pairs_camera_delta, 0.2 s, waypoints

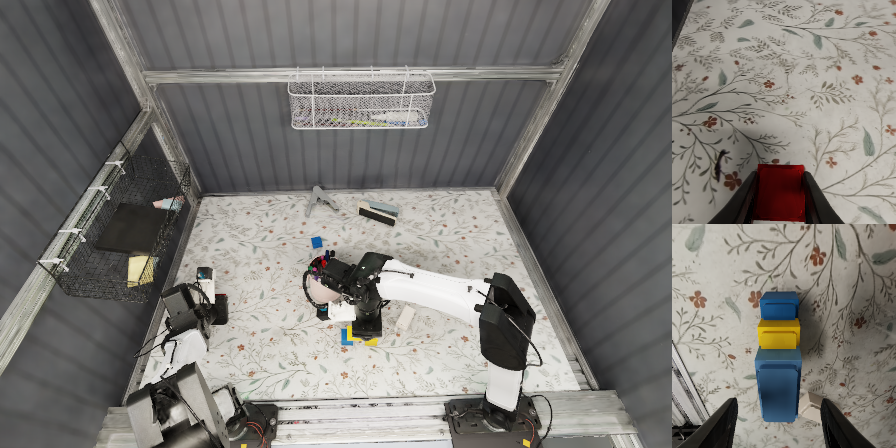R 75 254 811, 5 65 76, 3 -76 64, 60. L -327 210 900, 0 -15 99, 100 -2 0, 31. Camera 889, -1 -63 -77

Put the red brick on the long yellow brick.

R: position x=+11 y=-13 z=-17 rotation rx=+0.6 ry=+3.9 rz=+6.3 | L: position x=+38 y=-3 z=-12 rotation rx=+1.1 ry=+7.9 rz=+8.8 grip=-13
